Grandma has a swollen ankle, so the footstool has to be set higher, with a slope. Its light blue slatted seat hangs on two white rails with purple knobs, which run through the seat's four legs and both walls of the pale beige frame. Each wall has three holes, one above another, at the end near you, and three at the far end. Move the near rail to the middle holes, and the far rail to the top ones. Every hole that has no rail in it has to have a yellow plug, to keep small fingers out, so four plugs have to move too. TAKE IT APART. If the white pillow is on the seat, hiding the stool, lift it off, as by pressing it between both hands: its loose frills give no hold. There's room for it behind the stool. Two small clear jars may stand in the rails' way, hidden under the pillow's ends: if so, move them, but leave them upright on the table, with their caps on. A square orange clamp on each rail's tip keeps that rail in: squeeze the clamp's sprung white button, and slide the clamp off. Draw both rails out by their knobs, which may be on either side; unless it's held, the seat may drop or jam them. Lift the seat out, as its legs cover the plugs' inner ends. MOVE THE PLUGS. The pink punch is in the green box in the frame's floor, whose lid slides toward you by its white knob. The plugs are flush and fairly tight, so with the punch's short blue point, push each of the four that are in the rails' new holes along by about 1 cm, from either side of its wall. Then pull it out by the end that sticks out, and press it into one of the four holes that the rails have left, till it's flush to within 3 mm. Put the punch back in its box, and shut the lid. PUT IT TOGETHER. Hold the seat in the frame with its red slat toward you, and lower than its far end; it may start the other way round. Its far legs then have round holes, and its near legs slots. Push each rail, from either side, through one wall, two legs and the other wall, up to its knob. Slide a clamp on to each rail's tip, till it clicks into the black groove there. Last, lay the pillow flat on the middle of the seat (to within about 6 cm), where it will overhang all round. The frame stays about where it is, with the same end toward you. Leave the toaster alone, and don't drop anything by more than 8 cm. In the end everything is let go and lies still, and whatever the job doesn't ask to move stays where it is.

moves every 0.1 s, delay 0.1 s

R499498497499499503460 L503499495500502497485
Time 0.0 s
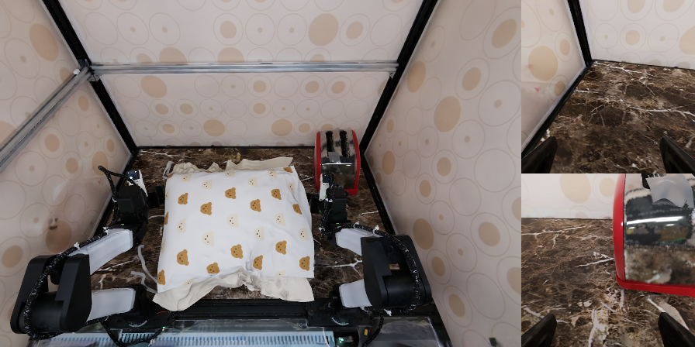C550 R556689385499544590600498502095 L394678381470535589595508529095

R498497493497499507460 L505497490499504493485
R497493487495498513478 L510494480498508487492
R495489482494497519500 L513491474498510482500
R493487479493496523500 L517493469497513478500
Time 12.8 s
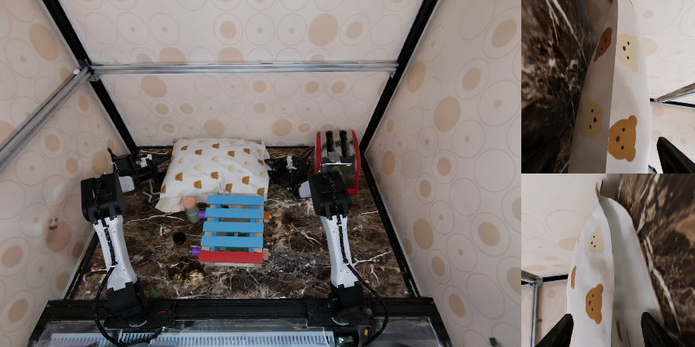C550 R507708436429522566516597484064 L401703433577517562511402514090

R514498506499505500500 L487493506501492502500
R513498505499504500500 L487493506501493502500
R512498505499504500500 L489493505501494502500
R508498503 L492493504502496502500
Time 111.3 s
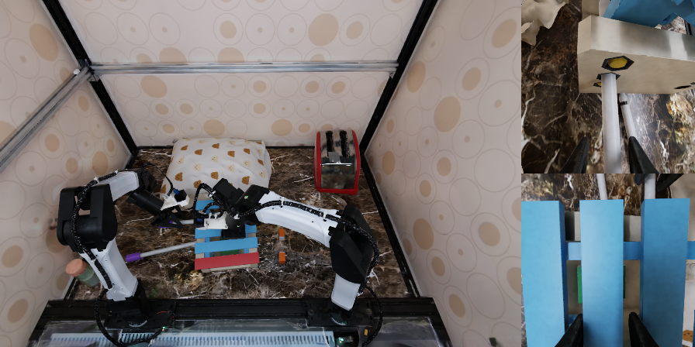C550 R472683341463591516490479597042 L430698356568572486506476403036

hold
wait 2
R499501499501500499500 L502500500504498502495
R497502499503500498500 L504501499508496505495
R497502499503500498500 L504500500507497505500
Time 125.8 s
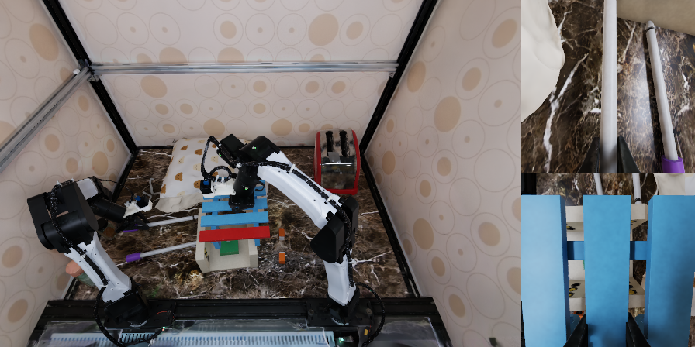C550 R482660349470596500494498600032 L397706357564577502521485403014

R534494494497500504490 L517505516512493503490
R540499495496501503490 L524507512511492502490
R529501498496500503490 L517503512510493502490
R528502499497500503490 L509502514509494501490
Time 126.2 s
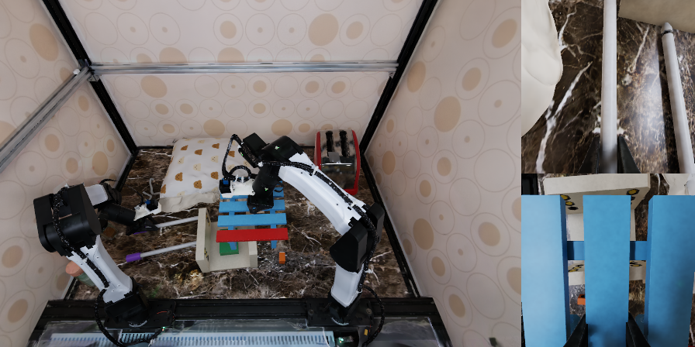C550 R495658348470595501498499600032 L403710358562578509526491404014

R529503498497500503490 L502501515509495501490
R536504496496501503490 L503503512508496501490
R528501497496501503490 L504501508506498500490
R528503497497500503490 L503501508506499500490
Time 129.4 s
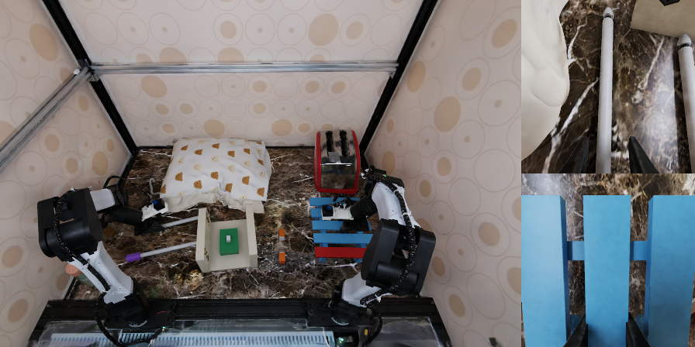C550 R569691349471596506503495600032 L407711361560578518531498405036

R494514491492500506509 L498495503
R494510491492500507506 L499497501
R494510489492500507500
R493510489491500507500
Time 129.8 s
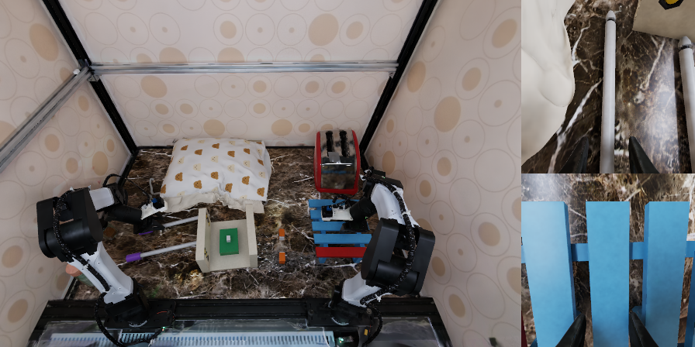C550 R569692350472596507502493600041 L407710362560578518531499405036

R493510488491500507500
R493509488491500506500
R495501489493500505500
R496495489494500503500
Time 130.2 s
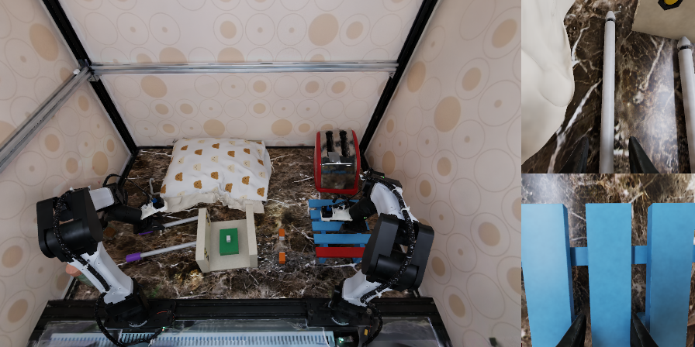C550 R568694350468595505502496600041 L407710362560578518531498405036

R497491489495500502500
R497490490495500501500
R498488492496500501500
R499487493496500501500
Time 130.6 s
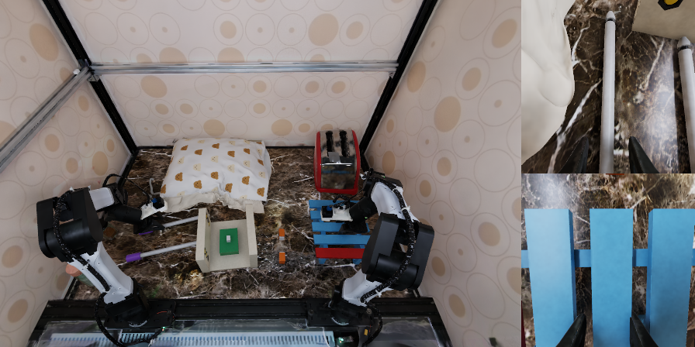C550 R568693349467594503502498600040 L407710362560578518531498405036

R499485495
R499487496
R499491496
R500494497
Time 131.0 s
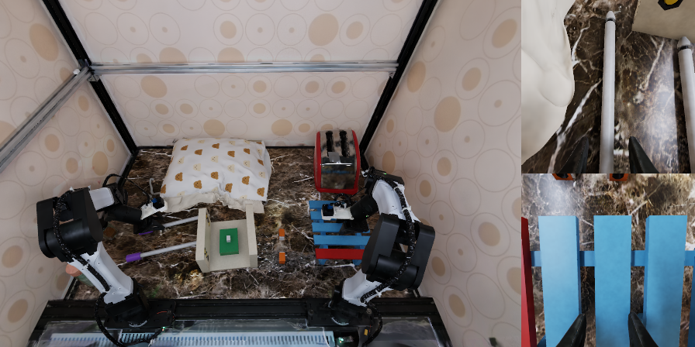C550 R568691348466594500502500600040 L407709362560578518531498405036

R501495499
R501495501
R501495502
R502496502
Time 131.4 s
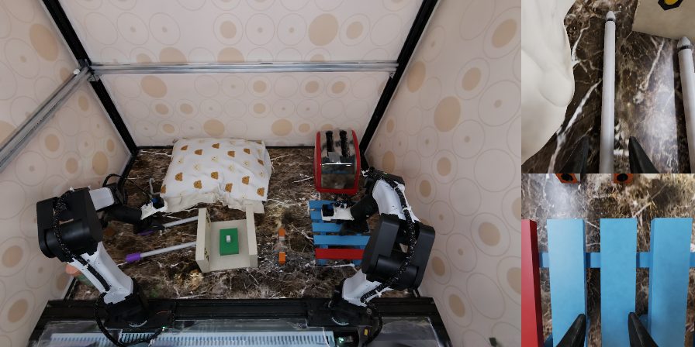C550 R567690347465594499502502600040 L407709362560578518531498405036

R501497502
hold
hold
hold
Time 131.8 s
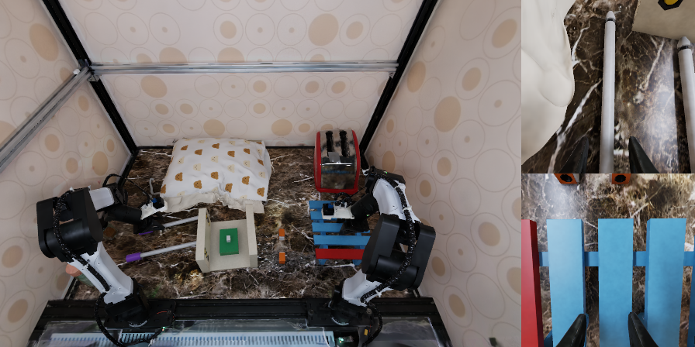C550 R567689347465594499502501600040 L407709362560578518531498405036

hold
R495491498501501502500 L509490501501501499491
R489482497501501504500 L517480501501502498491
R474482493501500509500 L528481493502504493482
R461486490501500513500 L537487484501505488482
R452493487500500516500 L540497475499506484485
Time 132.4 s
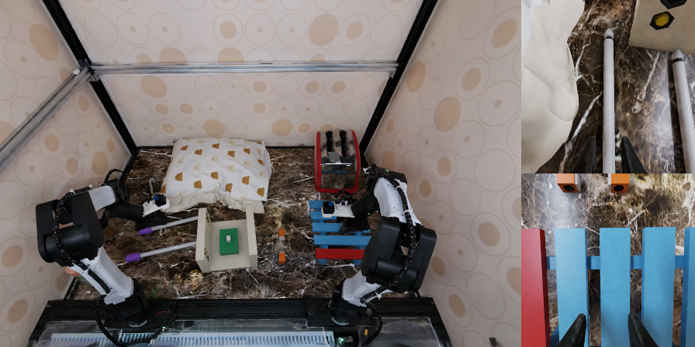C550 R565686347463593501502500600040 L411704363561576520528503404017

R448498484499501518500 L542504470498507482494
R447500484498502519500 L541503473500507482500
R447499487500502518500 L541501475503508482500
R461499494501502514500 L530499483503506487500
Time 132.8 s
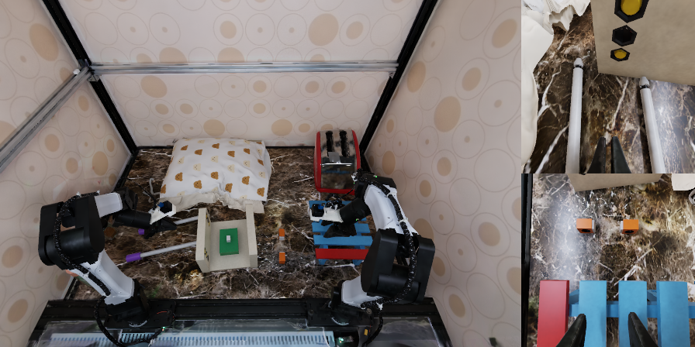C550 R550685342449586498500502600040 L423705355573566514522497402003

R462503497502503514500 L529499484504506487500
R461508497502503515500 L530499483504506487500
R455512494502502516500 L534501478503507485500
R459515496502502515500 L534502482503506487500
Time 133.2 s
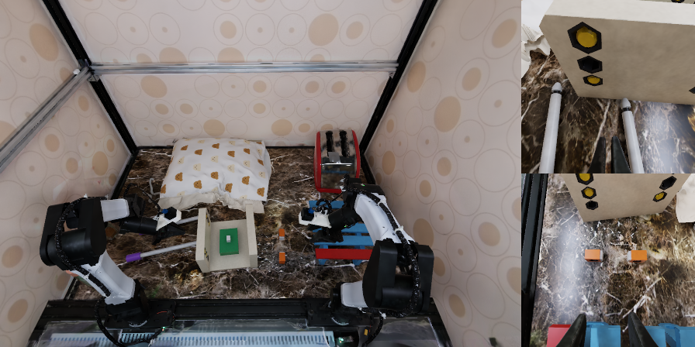C550 R539686338439579498500503600040 L432705350582557511515498401003

R465517501503503513500 L532502488503504489500
R476512505504503510500 L529503494502502493500
R485506508504503507500 L526503499501500495500
R491499509505502505500 L520500503500498496500
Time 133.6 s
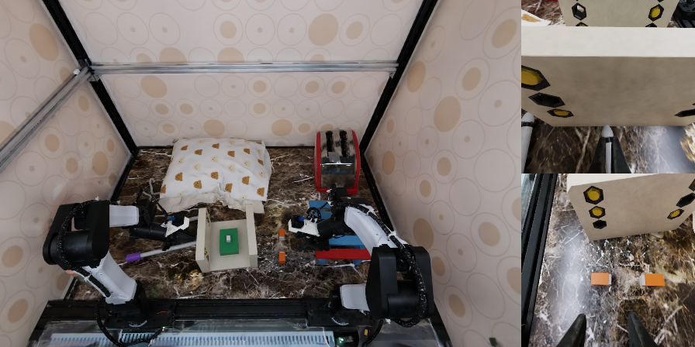C550 R530692335432573497501505600040 L442706346587549508509500400003

R493498506504501504500 L516499503500498496500
R494499503503500503500 L514497505500500495500
R494500501503500503500 L514496505501503495500
R496500501502499503500 L514497504500504495500
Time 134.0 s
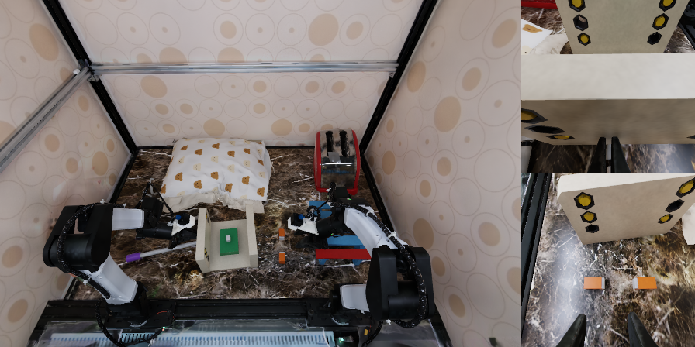C550 R529691337431572501503502600040 L446705347588548509509501400003

R497500500 L516497506500506495500
L518498507501507495500
L519498507501508495500
L519498506502508496500
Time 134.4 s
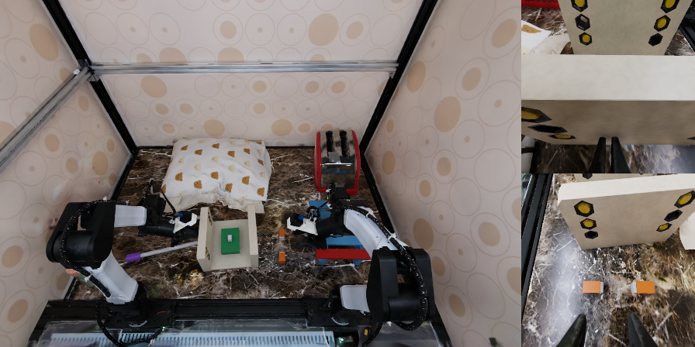C550 R528691337429570502503500600040 L447705349588548506507500400003

R501502499 L519498506502508496500
R501502499 L519499505502508496500
R501502499 L519499505501508495500
L520500505501508495500
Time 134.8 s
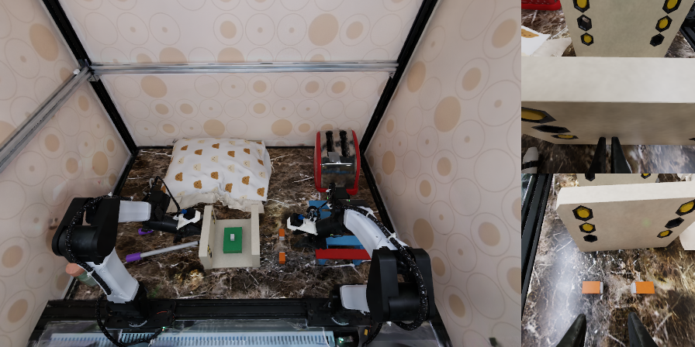C550 R528691337429570502503500600040 L450704351588548503504500400003

L520500505502509495500
L518500502502508495500
L515500499502506495500
L509503495500504497500
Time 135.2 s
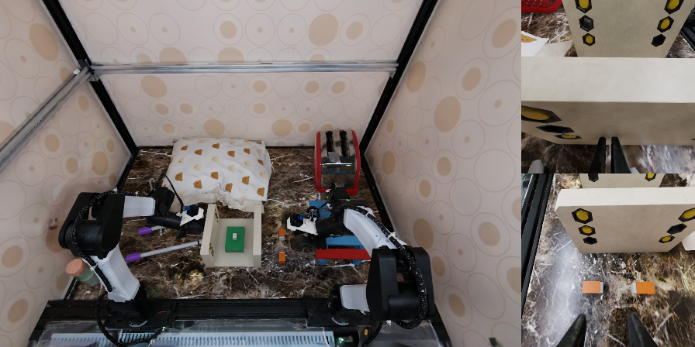C550 R528691337429570501502500600040 L452704354588548500499500400003

L505506493498503499500
L503508492497503500500
L500507492497503500500
L498505493497503500500
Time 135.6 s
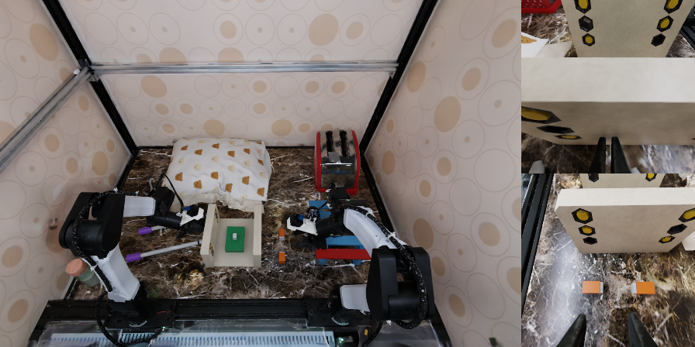C550 R528691337429570501502500600040 L452704354588548500499501400003

L495504492497502500500
L493504493497501500500
L493504492496501500500
L494504494496501499500
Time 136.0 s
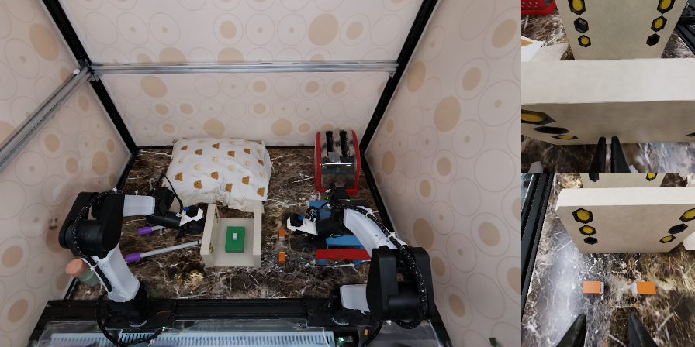C550 R528691337429570501502501600040 L451704353588548498496502400003

L496504495497501499500
L498506495497501499500
L499507495496500499500
L499507496496500500500
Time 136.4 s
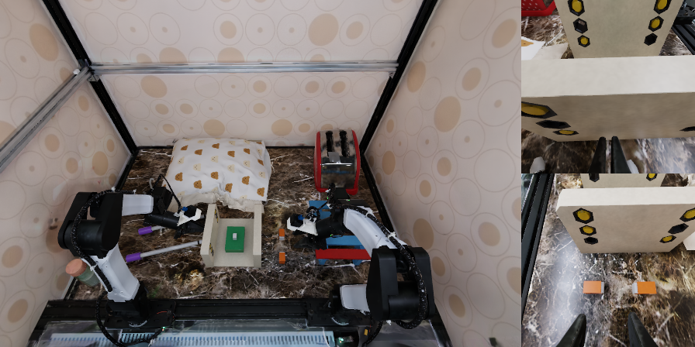C550 R528691337429570501502501600040 L450703353588548497496502400003

L499507496496500500500
L499506496496500500500
L499503497
hold
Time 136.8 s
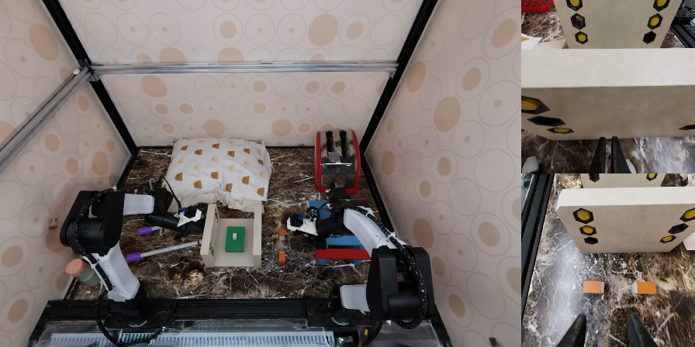C550 R528691337429570501502501600040 L450704352588548496496499400003

hold
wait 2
L501489501499498500500
L502477501499496501500
L504456501497493503500
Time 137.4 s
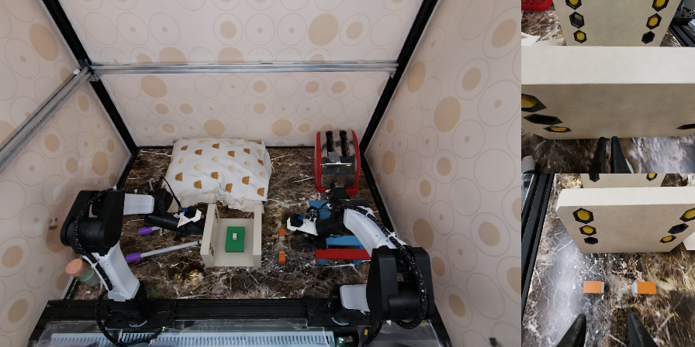C550 R528691337429570501502501600040 L450704351588548495496498400003

L505438502497491505500
L505429502495489507500
L506430500492488508500
L505435497488487509500
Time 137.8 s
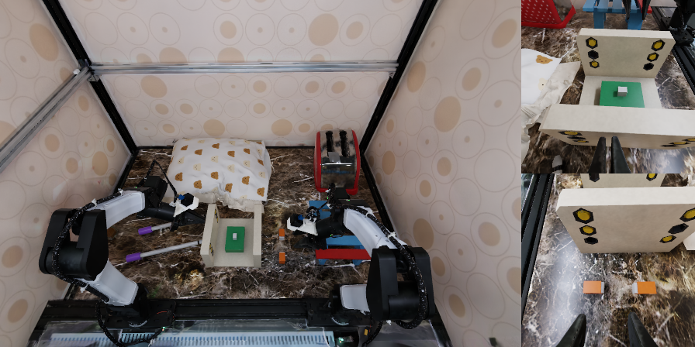C550 R528691337429570501502501600040 L451687353588548502503500400003

L504438496487486510500
L504438496486484511500
L504438496486483512500
L505451496486480513500
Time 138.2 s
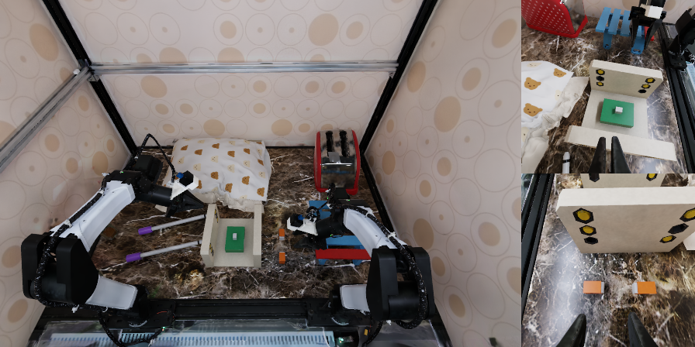C550 R528691337429570501502501600040 L454662354584554508515492401003

L506466497485477514500
L507487497484474514500
L507496502486472514500
L507500506489471514500
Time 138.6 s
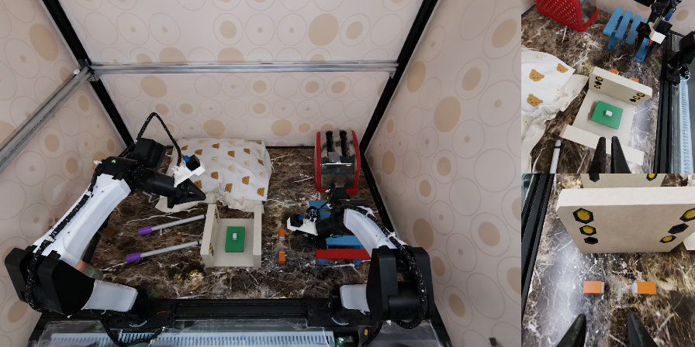C550 R528691337429570501502501600040 L458651352576564512531480407003

L507497511492470514500
L507494514494470513500
L506493516495469512500
L506496516494469513500
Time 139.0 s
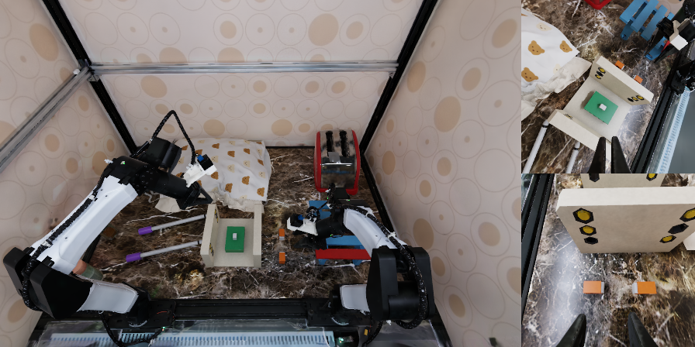C550 R528691337429570501502501600040 L463652350565574516550473418003

L506499515494469513500
L507499515494469513500
L506498514494469513500
L505497514495469513500
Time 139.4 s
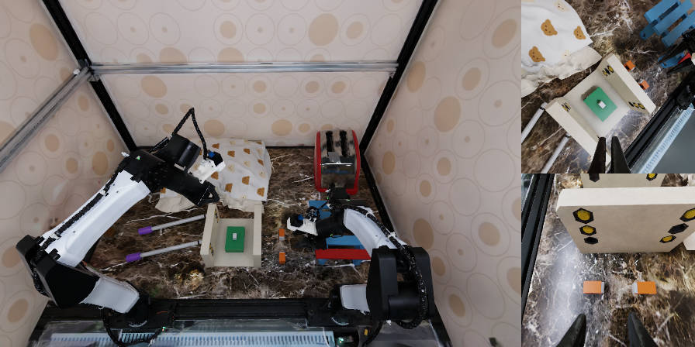C550 R528691337429570501502501600040 L468652351549585521572473437003

L505498512495469513500
L504502510495470513500
L504505509494471513500
L502519509494472515500
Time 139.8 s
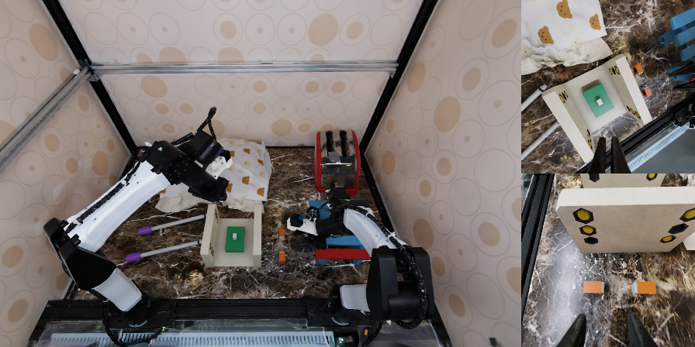C550 R528691337429570501502501600040 L473652352534592520587476458003

L502530509493473516500
L500540507494476515500
L500541508496479514500
L500541509498482512500
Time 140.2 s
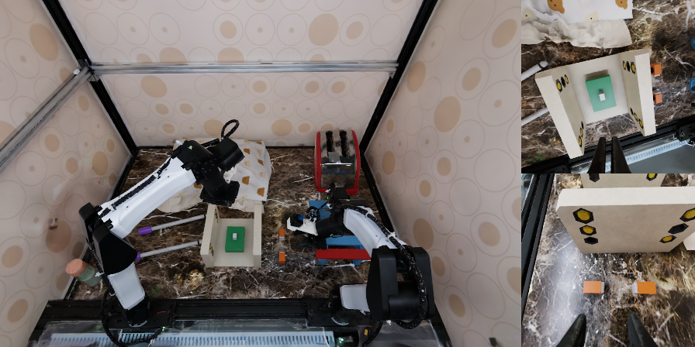C550 R528691337429570501502501600040 L476663352517598512597485480003

L500528509501487509500
L501531509502489508500
L502534510503490508500
L503542509502490509500
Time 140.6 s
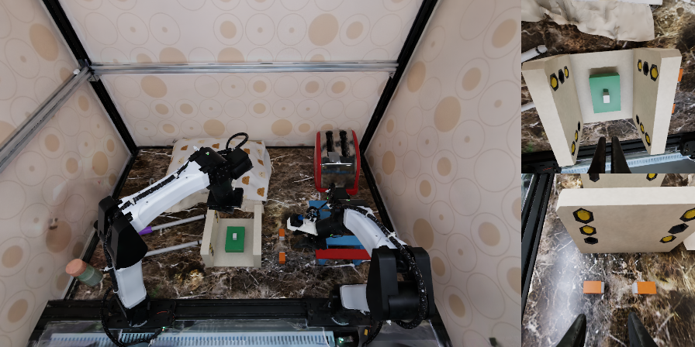C550 R528691337429570501502501600040 L476673352508599506599492492003

L503534510503492508500
L502535510504494506500
L500535511506496504500
L499539510507497503500
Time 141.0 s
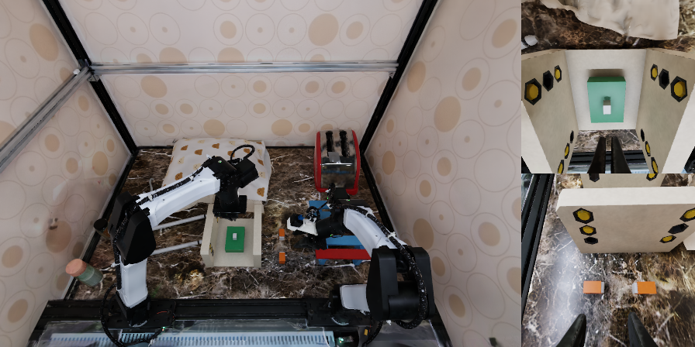C550 R528691337429570501502501600040 L477683352503600502600497497003

L500532511507497503500
L502528513508498502500
L503524514509498501500
L501524511508498502500
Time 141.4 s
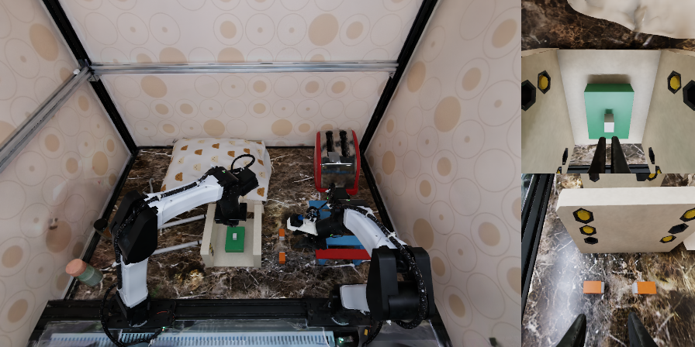C550 R528691337429570501502501600040 L477695352502600501600498499003

L500522511508498503500
L501518511508499503500
L500515510507499503500
L499513509507499503500
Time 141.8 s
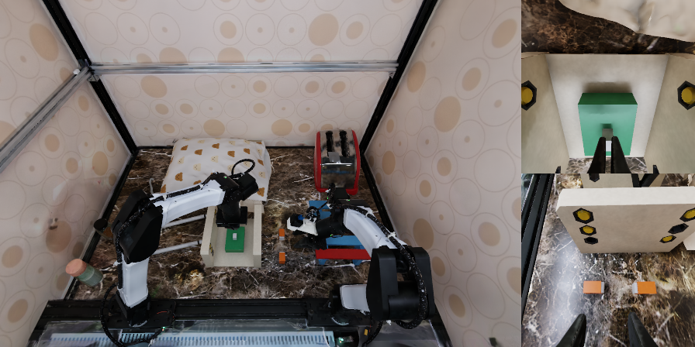C550 R528691337429570501502501600040 L477700352503600502600497499003

L498513508507499503500
L497514508506499504500
L497514508506499504500
L498511508506499504500
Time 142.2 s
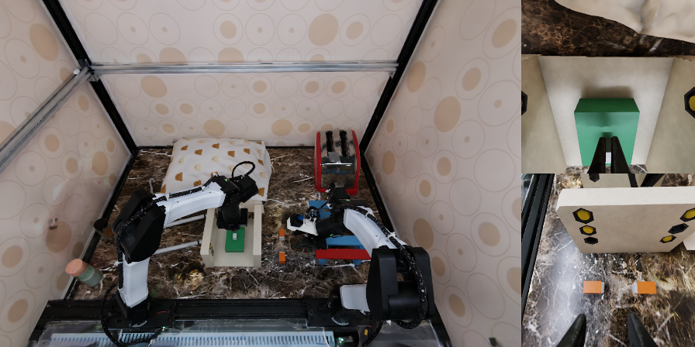C550 R528691337429570501502501600040 L477703353503600502600497499003

L497508507506499504500
L497505507506499504500
L496504507506499504500
L496504506506499504500
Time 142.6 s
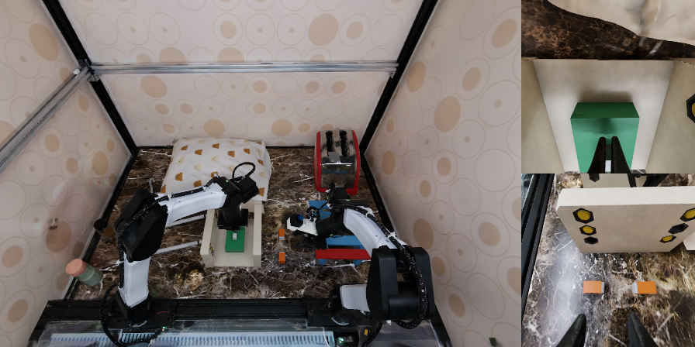C550 R528691337429570501502501600040 L478705353503600503600497499003

L496504505505499504500
L497502504504499503500
L498501504503499502500
L498500502
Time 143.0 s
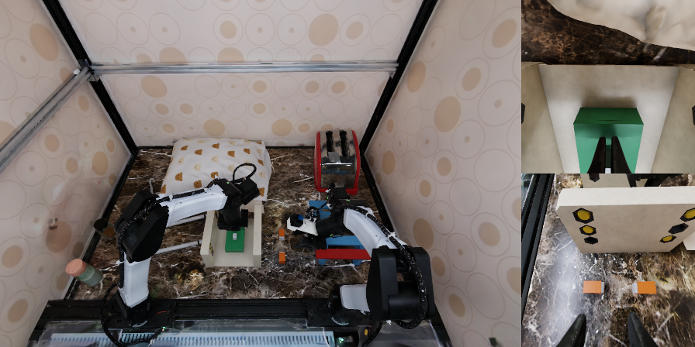C550 R528691337429570501502501600040 L477706354501600507600499500003

hold
hold
hold
hold
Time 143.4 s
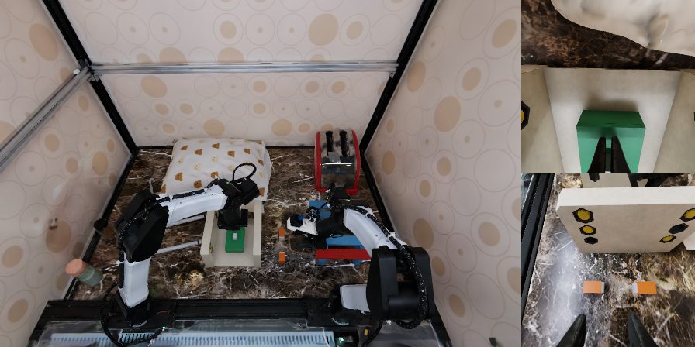C550 R528691337429570501502501600040 L477706355499600508600500501003

L501500489
L500500479
L500499470
L501496466
L501496464
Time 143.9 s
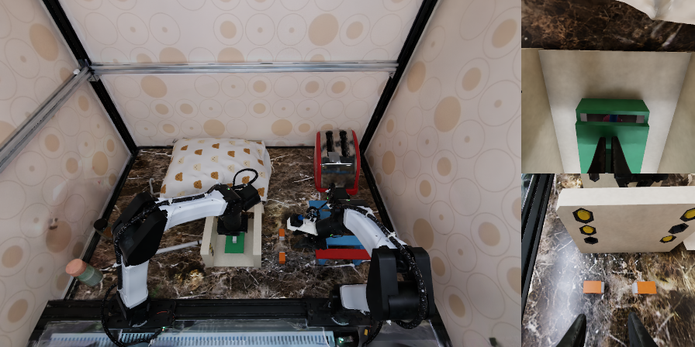C550 R528691337429570501502501600040 L476707349498600508600502500003

L501496464
L501496464
L501495464499498497500
L501495467499498497500
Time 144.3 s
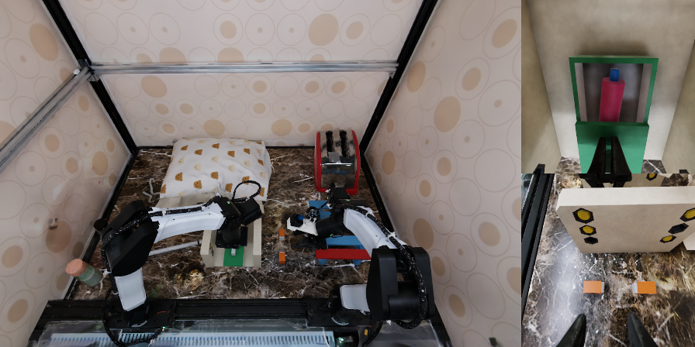C550 R528691337429570501502501600040 L476707337498600509600503499003

L501495471499498497500
L501485484499498498500
L501474494
L501467504503499498526
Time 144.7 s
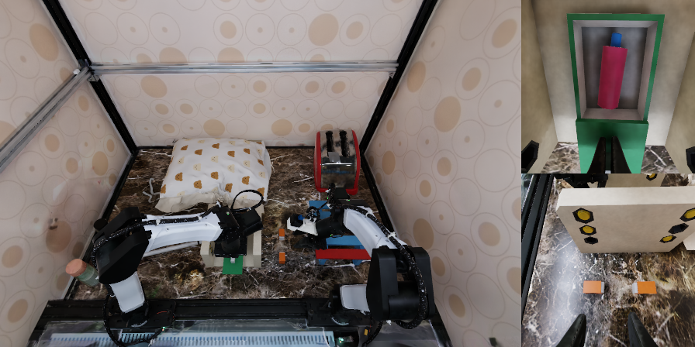C550 R528691337429570501502501600040 L476706332497599511600503500003

L502461515508500497526
L502464521513500496514
L501470523514501497500
L500476521513501498500
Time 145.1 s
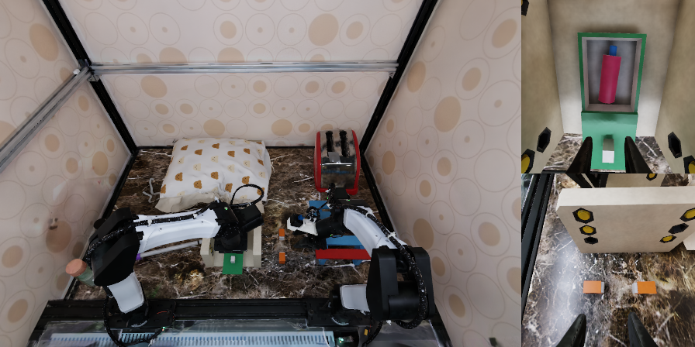C550 R528691337429570501502501600040 L477700334498599516600502501028

L501479520511501498500
L503479519511501497500
L505479516509501496500
L505479516509501495500
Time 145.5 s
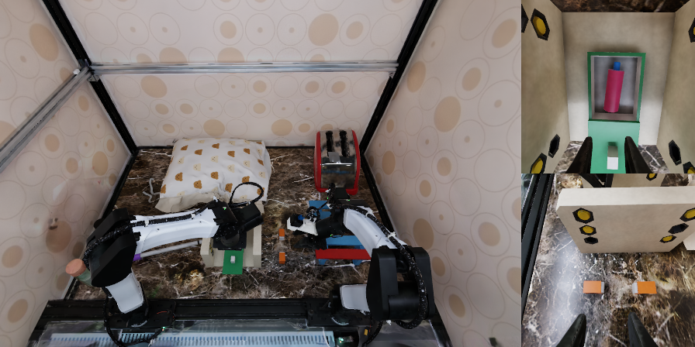C550 R528691337429570501502501600040 L476699337496597522600504500028

L505478516509501495500
L505478517510501495500
L505479516509501496500
L504481513507501496500
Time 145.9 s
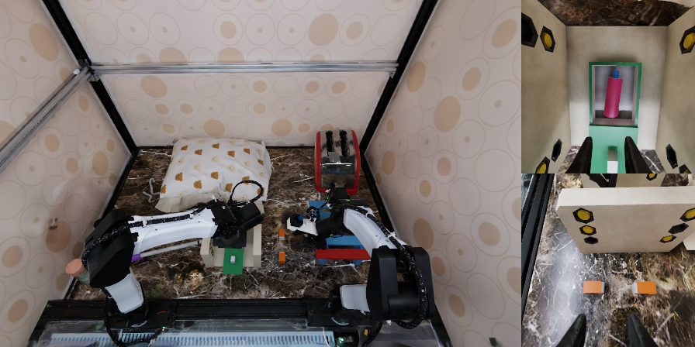C550 R528691337429570501502501600040 L476697339496596528600504500028

L504483511505501496500
L504483509504501496500
L504483509504500496500
L504483509504500495500
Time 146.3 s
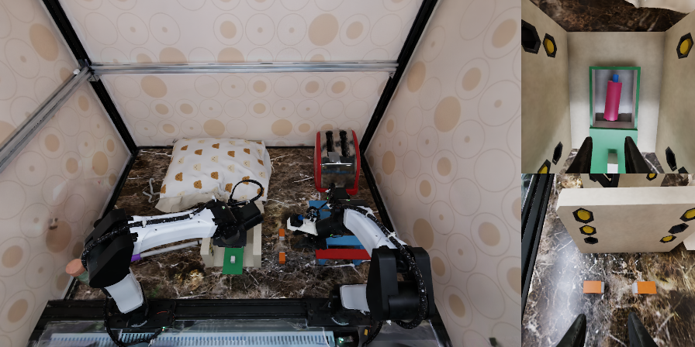C550 R528691337429570501502501600040 L476697340496596529600504499028

L503485508504500496500
L502490505503500497500
L502496502
L501500501
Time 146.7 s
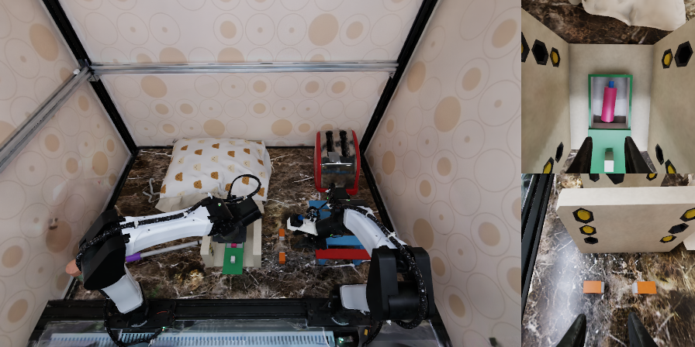C550 R528691337429570501502501600040 L477692342500594533600500500028

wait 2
L500509504501502500500
L500518508503505500500
L500530513505508500500
L498537514505509501500
